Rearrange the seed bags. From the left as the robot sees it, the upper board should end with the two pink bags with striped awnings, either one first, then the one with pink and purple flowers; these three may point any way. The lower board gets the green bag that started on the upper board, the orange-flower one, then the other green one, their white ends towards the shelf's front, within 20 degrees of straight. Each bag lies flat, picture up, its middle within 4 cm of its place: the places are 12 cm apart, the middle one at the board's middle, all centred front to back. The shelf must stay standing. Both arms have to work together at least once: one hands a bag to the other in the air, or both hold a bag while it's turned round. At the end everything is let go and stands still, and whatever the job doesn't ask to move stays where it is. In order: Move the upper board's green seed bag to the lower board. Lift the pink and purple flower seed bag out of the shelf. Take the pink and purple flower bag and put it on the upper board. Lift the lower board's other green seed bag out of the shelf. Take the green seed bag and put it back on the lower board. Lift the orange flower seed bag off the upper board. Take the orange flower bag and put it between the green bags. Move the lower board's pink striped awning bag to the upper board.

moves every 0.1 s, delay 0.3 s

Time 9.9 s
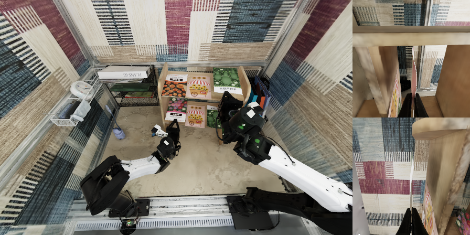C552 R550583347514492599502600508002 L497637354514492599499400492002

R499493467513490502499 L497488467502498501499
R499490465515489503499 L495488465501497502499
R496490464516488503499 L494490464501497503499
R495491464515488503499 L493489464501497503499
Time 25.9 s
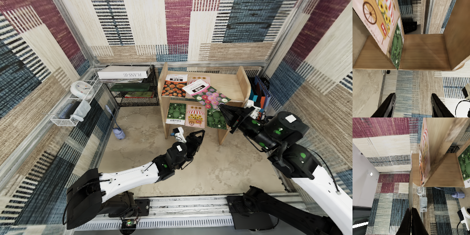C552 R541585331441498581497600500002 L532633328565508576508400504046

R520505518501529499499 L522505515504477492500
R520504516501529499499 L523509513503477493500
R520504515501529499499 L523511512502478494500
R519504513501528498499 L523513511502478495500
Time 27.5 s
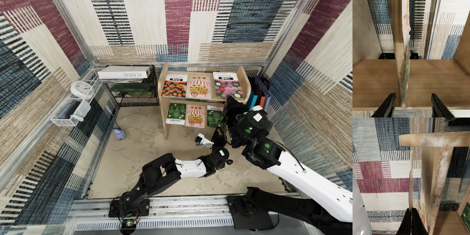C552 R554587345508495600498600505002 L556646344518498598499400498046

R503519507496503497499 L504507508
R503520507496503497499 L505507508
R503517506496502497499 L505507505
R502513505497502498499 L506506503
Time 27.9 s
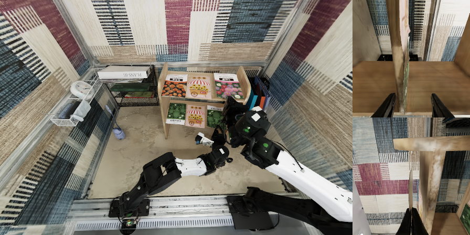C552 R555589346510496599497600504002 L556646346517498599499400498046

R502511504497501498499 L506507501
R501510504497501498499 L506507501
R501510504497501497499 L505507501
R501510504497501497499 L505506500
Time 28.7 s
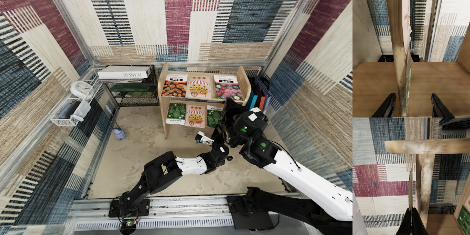C552 R556592347511498599498600502002 L556647348517499599500400498046

hold
hold
hold
L499500501
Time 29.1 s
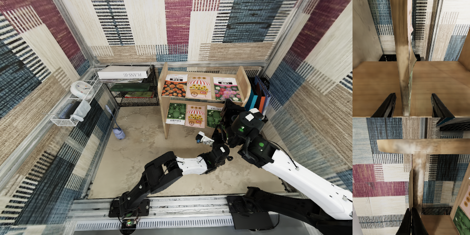C552 R555594348512500599500600500002 L557647348517499598500400499046

L499501502
hold
L499501501
L499501501
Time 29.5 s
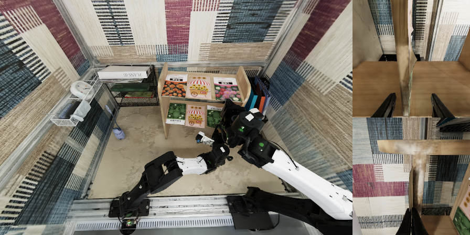C552 R556594348512500599500600500002 L557647348517499598500400499046

L499501501
L499501501
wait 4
R500499500500499501540 L499500500500500500460
R500499500500499501540 L499500500500500500460
R500499500500499501540 L499500500500500500473
R500499500500499501540 L499500500500500500495
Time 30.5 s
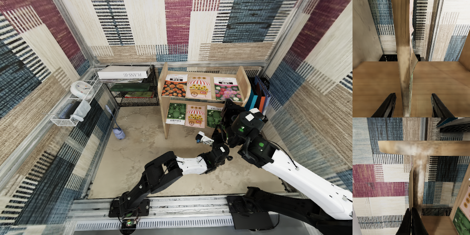C552 R556594348512500599500600500009 L557648348517499598500400499037

R500499500500499501532
R500499500500500501513
hold
hold
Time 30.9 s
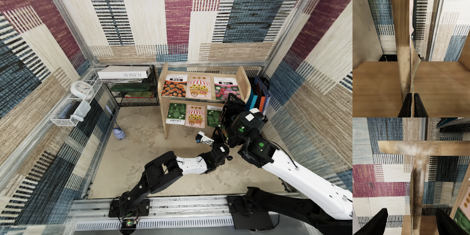C552 R556594348512500599500600500073 L557648348517499598500400499002

R499500494 L499494500501500500499
R499499489 L499487499
R499500480500499500500 L495478497504500500499
R498501473 L492469494506501500499
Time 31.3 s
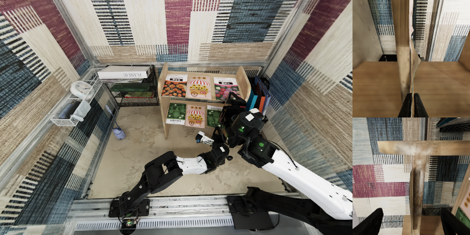C552 R556594348512500599499600501079 L557648348517499598500400499002

R497507475499496498500 L485465490506504499499
R497511481498494498500 L480462487506507498499
R496517489498488497500 L474462484504512497499
R491520493498482497500 L471466484503515496499
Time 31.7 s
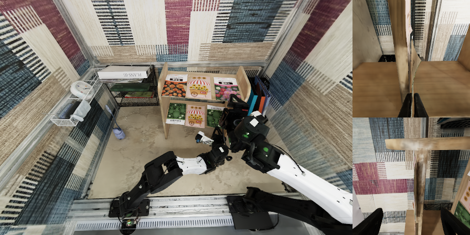C552 R555593342509498600497600502079 L556647348518498598502400497002

R486522496498476497495 L470473483502518496499
R483521497498473497495 L472477483501520496499
R480521496499470498491 L475481481501522496499
R477522495499468498494 L477481479501523496499
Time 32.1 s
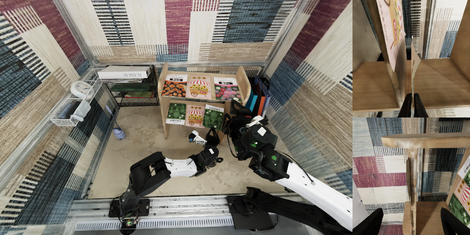C552 R555596337498499600498600501078 L547643344528497596503400496002

R475522493499467498491 L477482478500524496499
R474520491499466499494 L477482477500525496499
R474519488499465499491 L477484476500525497499
R475518485499465500494 L477487475500526499499
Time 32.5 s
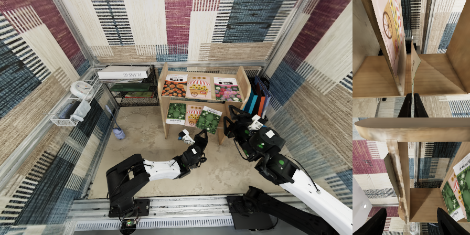C552 R554602337475500597499600499068 L536641339546499589502400497002

R476517481500465500491 L478490474500526500499
R476516477501464501493 L477492472499527500499
R478513472503465501493 L476493470499528500499
R480511468504465502500 L475494468499529501499
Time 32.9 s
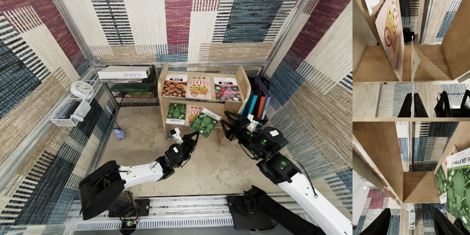C552 R552610336450504587501600496057 L526638334563499577500400498002

R482509464505465502500 L475494466499531501499
R484509462506466502500 L475495464499532502499
R484511461506466501500 L474496462499533502499
R484513461506467501500 L474497460499534502499
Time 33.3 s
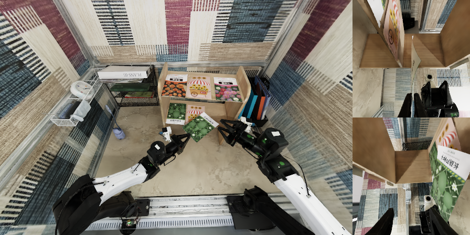C552 R549618331428506569501600492049 L514637330579500562500400500002

R485514463506467501500 L475497459500535502499
R485517467507468501500 L476496458500535501499
R489510476507476501500 L486496463501528501499
R489511481507478501500 L489491465503525500499
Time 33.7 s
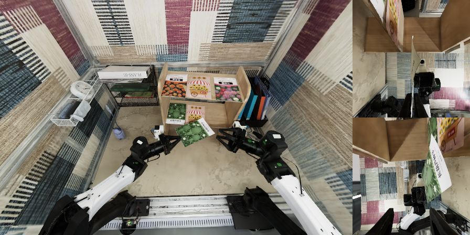C552 R546623321411505545501600492049 L502635324591501541501400501002

R489510484507479502500 L489487469504523499499
R492506487508483501500 L491485477505517499499
R489504490507486501500 L494484483506513499499
R486499491507487501500 L498485487506510499499
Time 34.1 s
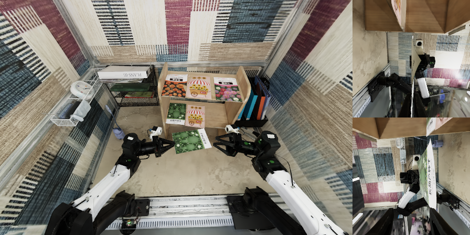C552 R543629315403503522501600492049 L496636317598503518502400505002

R484500493507488501500 L497487491505507499499
R487499495506491501500 L498488494505504499499
R489496496506493501500 L499489496505503499499
R490494496506494501500 L500489498505502499499
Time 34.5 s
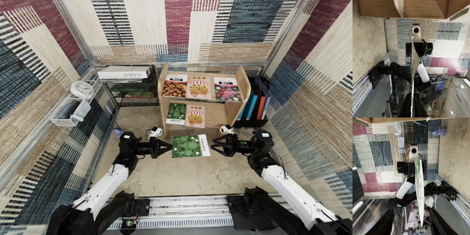C552 R539632313400502509501600493049 L494635312600501506501400504002

R489494497505495501500 L500489499505501499499
R489493499505495501500 L500489500505500499499
R489492500506496501500 L500489500505500499499
R492491501506497501473 L500490500504500499499
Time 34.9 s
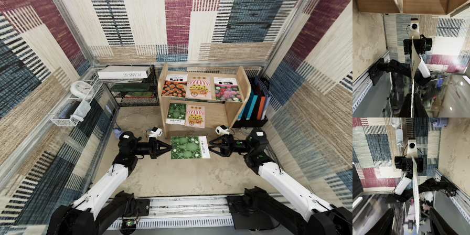C552 R536633312400502502501600493049 L493635311600501503501400504002

R495492501506498501473 L500492500503500499499
R497492502506499501486 L499495499
R498493502506500501500 L499497499
R498493502506500501500 L500498499
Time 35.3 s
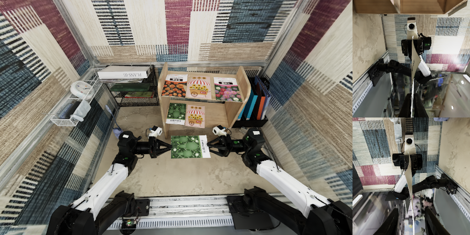C552 R534633311400502498502600493030 L493633311600500503500400501002

R498493501506499501500
R498493501505500501500
R498495501504500501500
R499498500
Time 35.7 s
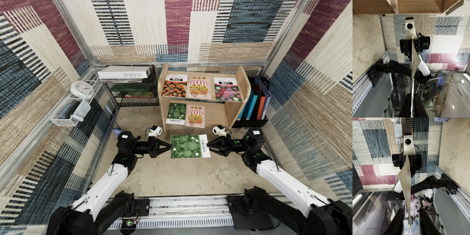C552 R534633312400501498502600494023 L493632311600500503500400500002

hold
hold
hold
hold
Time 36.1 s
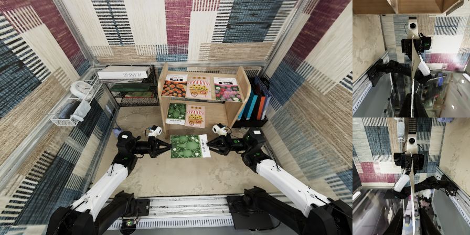C552 R533631312400501497501600499023 L493632311600500503500400500002

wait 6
R500501501499500500478
R500501500499500500478
R500501500499500500493
hold
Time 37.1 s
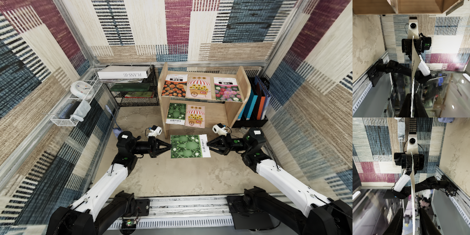C552 R533631312400500497500600499015 L493632311600500503500400500002

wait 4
L500501500500500501540
L500501500500500501540
L500501500500500500532
L500499500501500500508
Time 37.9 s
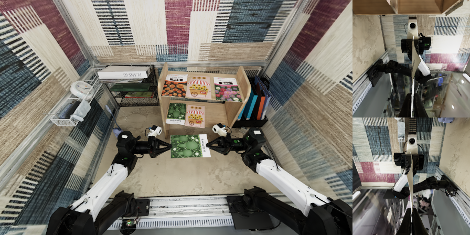C552 R533631312400500497500600499002 L493632311600500503500400500008

hold
hold
R502501500 L493499501500498500500
R504501501 L486499501500496500500
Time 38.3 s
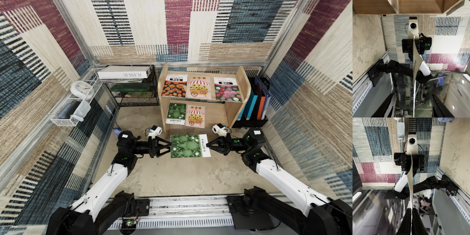C552 R533631312400500497500600498002 L493632311600500503500400500046

R506501503501504500499 L483497503500493500500
R507501505501507501499 L483496503499491500500
R508502509501513501499 L490495507497488500500
R509501514501519502499 L495494512495485500500
R509500519502524502499 L500491518494480499500
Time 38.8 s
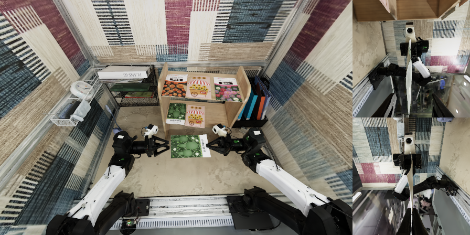C552 R534632312400500498500600497002 L489630312600500509500400497046

R510500523501528503499 L501487524494477499500
R510501526501530503499 L503483526495475499500
R510501527501531503499 L502482529495474499500
R510501528501531503499 L501484530494472499500
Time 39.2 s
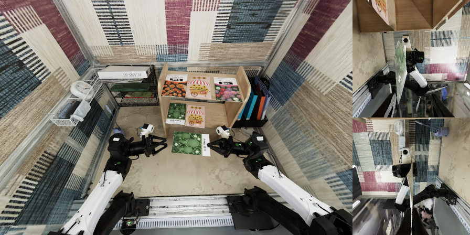C552 R536634314401499514499600498002 L488626314597500522500400496046

R511502528501532503499 L499485531494471498500
R513503529500533503499 L498485532495471498500
R515503529501533502499 L497484532495471498500
R517502529502534502499 L496483532496470499500
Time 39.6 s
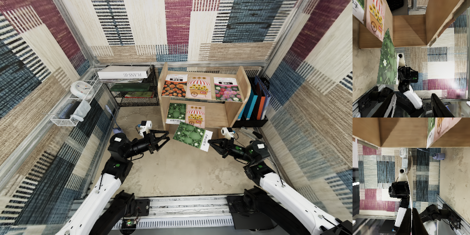C552 R537635319409496540496600500002 L491619320591499542500400496046

R518502529503535501499 L496484532496470499500
R519500527503535501499 L495486533496470499500
R521497527504535501499 L494487533496469499500
R524496527504536501499 L493486532497469499500
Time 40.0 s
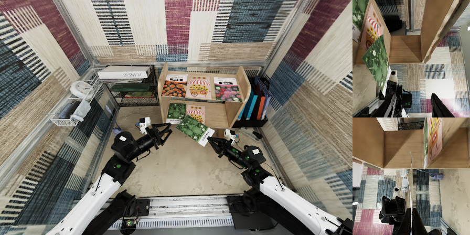C552 R538637325423496564495600500002 L493612326578498562500400497046

R525497525504536501499 L493485530498469499500
R526496523504536501499 L492484529498469499500
R526494520504535501499 L492484528498470499500
R527491519504535502499 L491483527499470499500
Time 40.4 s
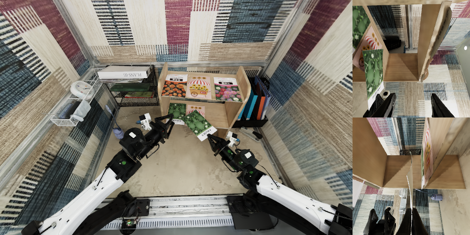C552 R540639331444496583496600502002 L495606333561499579500400499046

R527488518503535502499 L491484526499470499500
R525485517503533503499 L493486524499472500500
R524484516503530503499 L493488522499474500500
R523492518502525503499 L493492523499480501500
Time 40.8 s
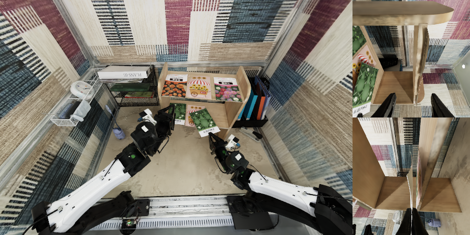C552 R544643336472498596501600503002 L496599341539499592499400499046

R521498519501519502499 L494497522499485501500
R516499516500513502499 L496501518499490501500
R513499514500509502499 L499504515499494501500
R509498512501506503499 L499504515499496501500
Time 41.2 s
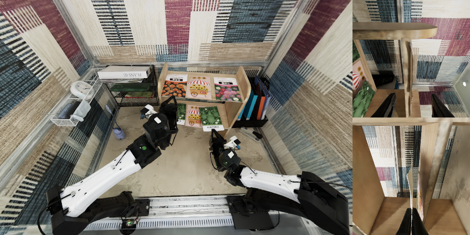C552 R549643341498497600501600503002 L496593347518498598499400498046

R506499511501504502499 L499503513
R505500509500503502499 L500503512
R504500508500503502499 L501504511
R503500508500502502499 L502504511
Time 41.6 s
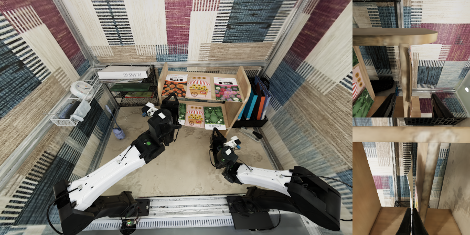C552 R553645345506498600502600502002 L496593351512498599499400498046

R503502508500503501499 L503504511
R504503508500503502499 L504504511
R504503507500503502499 L504503511
R504501506 L504503509
